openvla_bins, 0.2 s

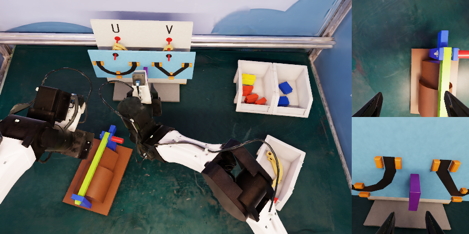R -95 -87 872, -2 -73 68, 100 -3 0, 39. L -271 65 769, 0 14 99, 96 26 -3, 85. Camera 859, 3 -48 -88

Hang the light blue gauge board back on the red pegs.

127 131 123 129 127 129 106 128 128 128 128 128 128 223
